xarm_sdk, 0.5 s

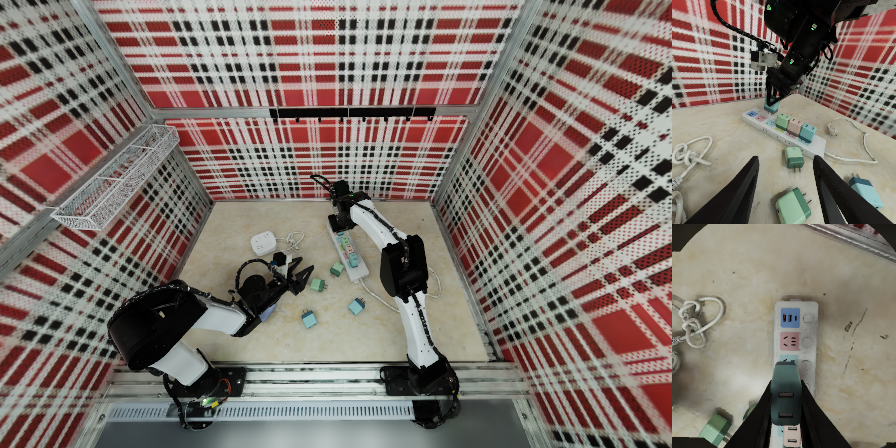R 493 -82 116, 36 16 -92, 36 -93 -2, 26. L 310 39 144, 73 -68 -7, -66 -73 18, 58. Camera -53 -67 796, 64 0 -77, -1 -100 -1
right.set_servo_cartesian([492.9, -81.6, 115.6, -178.6, -23.1, 20.4])
right.set_gripper_position(227)
left.set_servo_cartesian([310.3, 39.1, 144.3, 111.9, -79.1, 25.8])
left.set_gripper_position(512)

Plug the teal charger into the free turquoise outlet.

right.set_servo_cartesian([500.8, -89.7, 91.6, -179.9, -22.3, 19.3])
right.set_gripper_position(0)
left.set_servo_cartesian([316.7, 36.8, 137.9, 119.7, -79.0, 17.7])
left.set_gripper_position(516)
